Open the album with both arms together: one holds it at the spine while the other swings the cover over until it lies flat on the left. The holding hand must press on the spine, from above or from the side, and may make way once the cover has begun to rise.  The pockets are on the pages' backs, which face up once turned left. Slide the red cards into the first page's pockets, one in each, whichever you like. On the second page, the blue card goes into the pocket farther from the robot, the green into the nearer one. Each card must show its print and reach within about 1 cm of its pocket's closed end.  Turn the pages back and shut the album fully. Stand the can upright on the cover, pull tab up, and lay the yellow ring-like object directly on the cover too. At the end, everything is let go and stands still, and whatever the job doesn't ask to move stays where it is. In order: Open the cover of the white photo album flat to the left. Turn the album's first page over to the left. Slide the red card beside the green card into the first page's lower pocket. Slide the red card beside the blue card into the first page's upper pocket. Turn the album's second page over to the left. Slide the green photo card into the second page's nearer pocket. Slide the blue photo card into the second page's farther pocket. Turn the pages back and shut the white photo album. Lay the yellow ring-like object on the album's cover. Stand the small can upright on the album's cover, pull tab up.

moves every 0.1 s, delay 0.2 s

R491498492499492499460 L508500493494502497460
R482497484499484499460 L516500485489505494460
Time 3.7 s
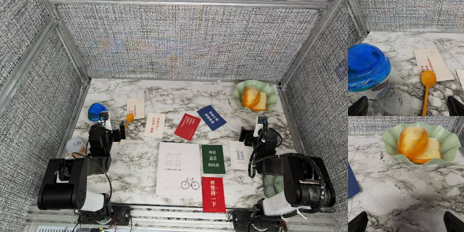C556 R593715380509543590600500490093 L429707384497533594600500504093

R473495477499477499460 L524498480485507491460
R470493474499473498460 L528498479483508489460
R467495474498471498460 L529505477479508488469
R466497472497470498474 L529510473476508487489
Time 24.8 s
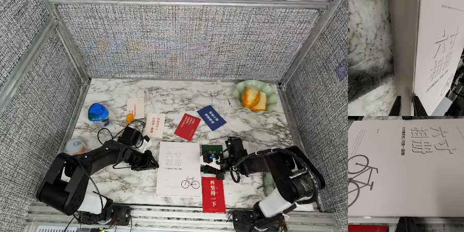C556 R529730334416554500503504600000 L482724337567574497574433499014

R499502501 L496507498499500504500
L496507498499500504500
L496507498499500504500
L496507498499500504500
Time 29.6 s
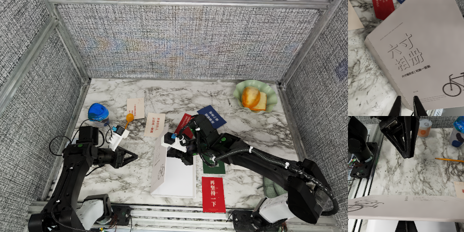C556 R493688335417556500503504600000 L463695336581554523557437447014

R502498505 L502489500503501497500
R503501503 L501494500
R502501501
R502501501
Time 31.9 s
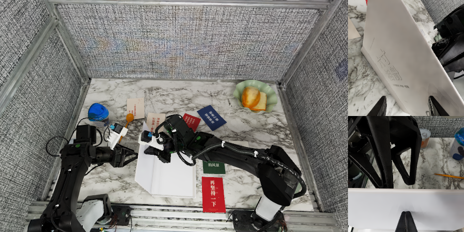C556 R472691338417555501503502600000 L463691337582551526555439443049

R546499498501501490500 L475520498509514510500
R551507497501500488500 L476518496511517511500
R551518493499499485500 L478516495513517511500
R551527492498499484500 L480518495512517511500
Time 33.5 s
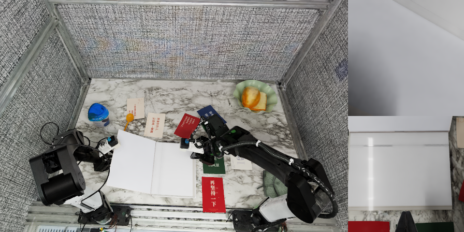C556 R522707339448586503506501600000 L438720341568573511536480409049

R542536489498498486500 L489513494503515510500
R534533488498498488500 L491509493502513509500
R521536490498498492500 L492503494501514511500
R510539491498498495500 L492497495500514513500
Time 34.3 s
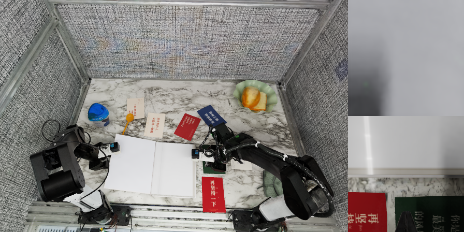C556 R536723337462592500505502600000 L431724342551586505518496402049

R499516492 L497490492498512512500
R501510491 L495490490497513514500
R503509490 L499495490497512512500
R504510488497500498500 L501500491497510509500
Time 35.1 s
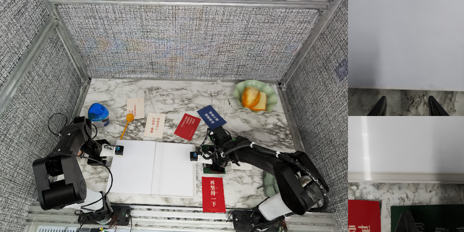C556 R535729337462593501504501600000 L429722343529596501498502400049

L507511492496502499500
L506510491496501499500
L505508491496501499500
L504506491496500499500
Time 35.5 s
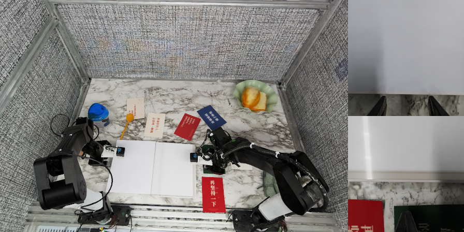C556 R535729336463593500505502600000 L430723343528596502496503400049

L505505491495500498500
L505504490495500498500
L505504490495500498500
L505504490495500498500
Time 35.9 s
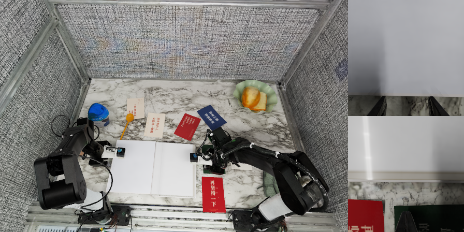C556 R535729336463593500505502600000 L429724343527596502496503400049

L505503491495500498500
L504502493496500498500
L504501494497500498500
L503500495
L503500496
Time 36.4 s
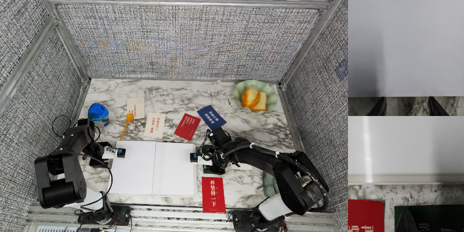C556 R535729336463593500505502600000 L430725341528596499497500400049

L502499499
L501499502
L501499502
L501499502
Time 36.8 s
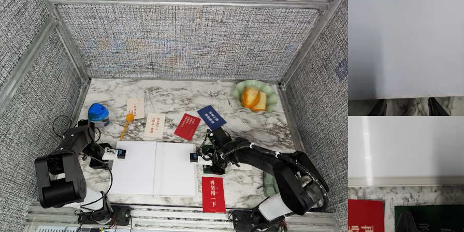C556 R535729336463593500505502600000 L430725340528596497497498400049

L501499503
L501499503
L500499502
L500499502
L500499502
L499499502
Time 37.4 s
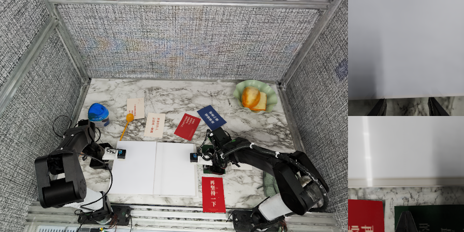C556 R535729336463593500505502600000 L431725340529596497496498400049

R494500501 L500499501
R488501502500499500500 L500500500501498500500
R483501503 L501500498
R480500507501499500500 L501500497
R480496511 L501500496
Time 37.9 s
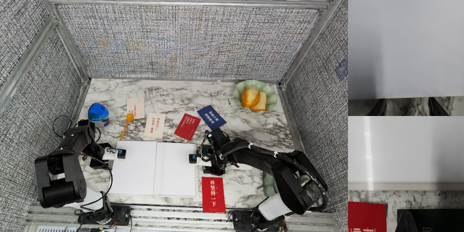C556 R533730334463593498503503600000 L431725340529596497497498400049

R481495512503501501500 L501500496
R484495511503502501500 L501500497
R486496510502502500500
R487495510502503500500
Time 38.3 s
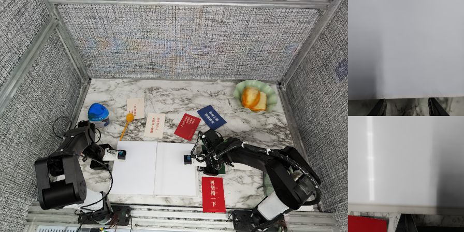C556 R528731334463593497500504600000 L431725339530595497497498400049

R487495510502503500500
R486494510503502501500
R484492509503501502500
R484491510503500503500
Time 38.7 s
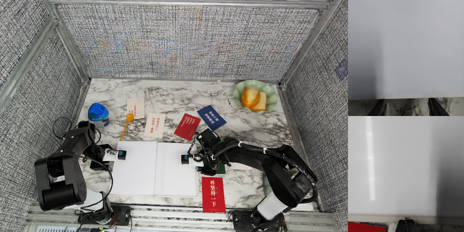C556 R527731335466594497502504600000 L431725338530595498498499400049

R483490510503500504500
R483490510503500505500
R483490510503500506500
R483486510503500506500
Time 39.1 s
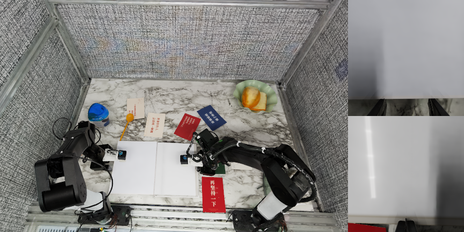C556 R527731335468595497503504600000 L431725339530596499498499400049

R483482510503499506500
R482475510503499508500
R481468510503499510500
R478460510504499516500
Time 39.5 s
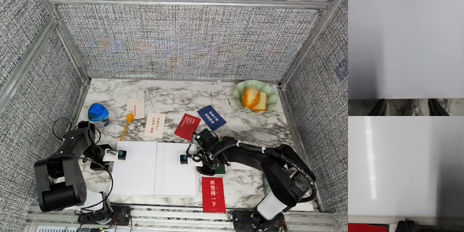C556 R527731335468595496503505600000 L431725339530596499498499400049

R475451510504500523500
R469444510504499529500
R466442509503499532500
R459442508503498533500
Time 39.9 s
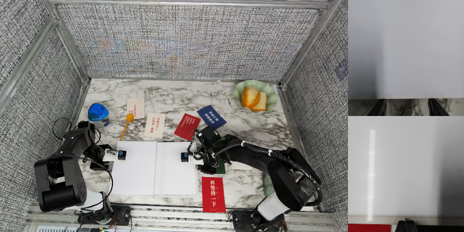C556 R526723335461592498504504600000 L431725338528596499498499400049

R454440507502498534500 L502499499
R460449506502498528500 L502499499
R469458505502499519500 L499490499498494495500
R474464505502499513500 L496480499496489491500
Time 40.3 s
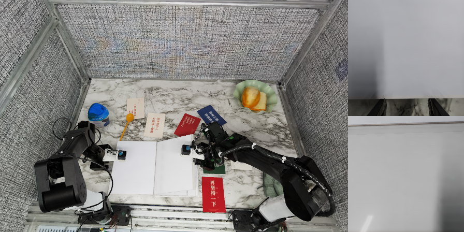C556 R517712336439579499503504600000 L431725338529596499499499400049

R476466506503500510500 L494471501494484487500
R478467507503500508500 L491466504494482487500
R479470506503501507500 L497467503493482486500
R480471506502501506500 L503470500491482485500
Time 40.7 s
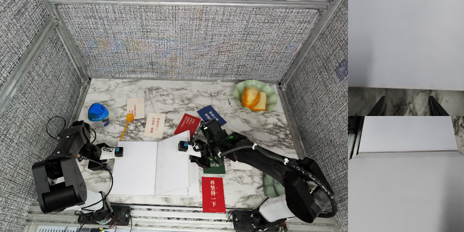C556 R512707336434575498502504600000 L431720338538592499507495400049

R481475505501501505500 L509470499490481485500
R482476506501501504500 L512471500490480485500
R482479505501501504500 L514471501490479485500
R482482504500501503500 L515471502491479485500
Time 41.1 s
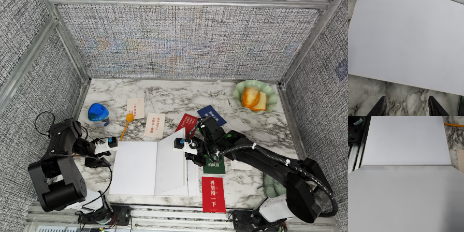C556 R506700337430572499501502600000 L434709338554584500524484404049

R482483505500502503500 L517471503492479486500
R481483506501502503500 L518472503493478486500
R481483507501502503500 L520475503493478486500
R481483507502502503500 L521480502492478486500
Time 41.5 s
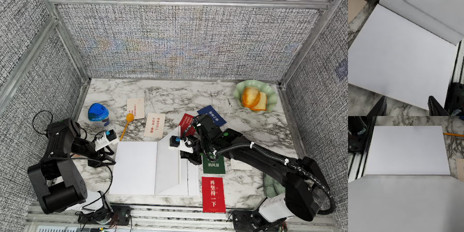C556 R502697336429571498500503600000 L439703337565576502536472411049

R480483508502503504500 L524485500490479485500
R480484508502503504500 L526488501490479485500
R480484509502503504500 L524490503492480486500
R480484511503503504500 L520492506494481488500
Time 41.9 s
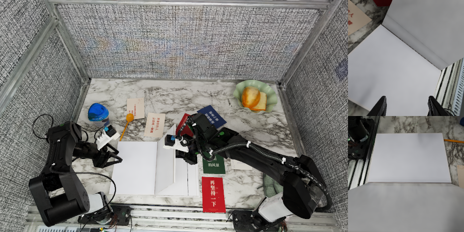C556 R498695335428570497500505600000 L447697336575566511547458422049

R482484511504503504500 L515494508495483490500
R486485511504503504500 L507496510497488494500
R487486511504502504500 L505497511498489495500
R487486511504502504500 L503498511499491496500
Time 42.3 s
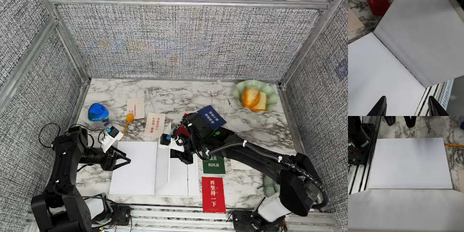C556 R494694335428569497500505600000 L456694334580557517552446434049

R486486511504502504500 L504498509500491497500
R487486510504502504500 L504497510501492498500
R487486510504502504500 L504497510501492498500
R487486510504502504500 L503498510500492498500
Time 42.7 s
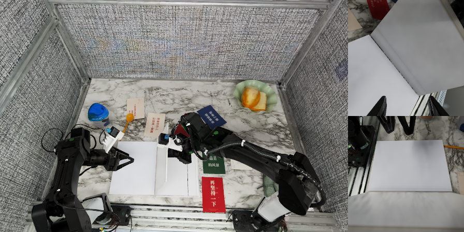C556 R492693335427569497501505600000 L459693333582553521554440441049

R488487511504502504500 L501499511501492498500
R490487511504502504500 L498499512502494500500
R491488511504502504500 L496499512503496501500
R492488510504502504500 L495499512503497502500
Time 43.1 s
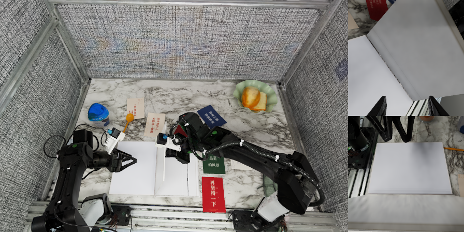C556 R491693335427568497500505600000 L461693333583550524554436446049

R492488510504502504500 L495499511503498502500
R492488510503502504500 L495500511504498503500
R493489509503502503500 L495500509504498503500
R495493507502502502500 L496499507503499503500
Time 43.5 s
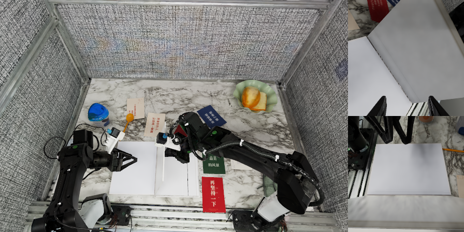C556 R490691337426567498501504600000 L461693334583549525554435447049

R498497504 L497500504502499502500
L497500503
L497500502
L498500501
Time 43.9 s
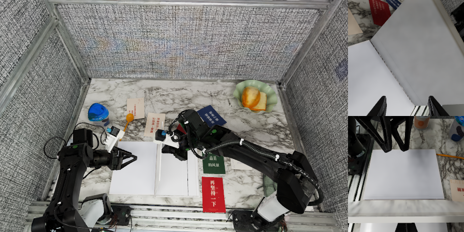C556 R489689338425566501502502600000 L461692335583549527555436446049

hold
hold
hold
hold
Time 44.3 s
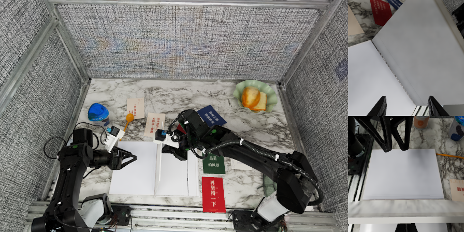C556 R489690338425566501503502600000 L461693335582550527556437446049

hold
hold
R485498499500500505500 L500500499500500500460
R470497498500500511500 L500500499500500500460
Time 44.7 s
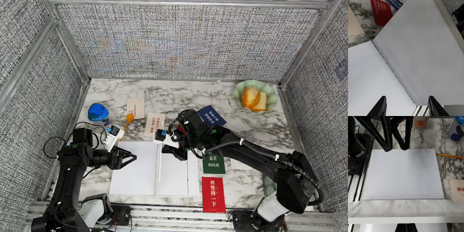C556 R489690338425566501503502600000 L461693336582550527556437446049

R472497498500499510500 L500500499500500500470
R467498498500499511500 L500500500500500500490
R464500498499500511500
R456503497499500510500
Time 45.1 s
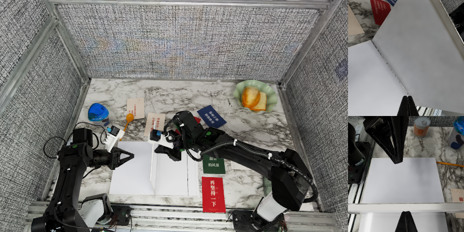C556 R481690339420560501503501600000 L461693335582550527556437446000

R452504497500500509500
R466498501501500507500
R496493504505500502500 L491506500503504503500
R524491505507500496500 L482513500505507506500
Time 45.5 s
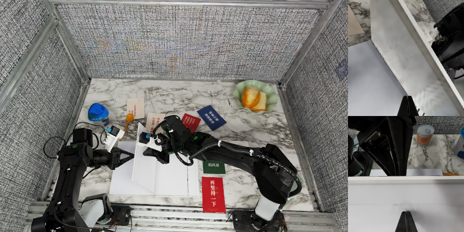C556 R468694337417556499501504600000 L461693335582550527556437446000

R540492504509498491500 L476517500507510509500
R551494498511497487500 L477522497508513510500
R556501492511497484500 L478522494510515511500
R554510487510496482500 L480519493511515511500
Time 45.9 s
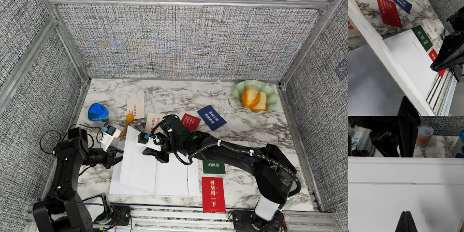C556 R474691338419559502500497600000 L453697338580554526557443441000

R553517480509496481500 L482520494509516511500
R552520476509496480500 L484521494508516511500
R551520473508496481500 L485521494508515510500
R549517470509496481500 L485521494507515510500
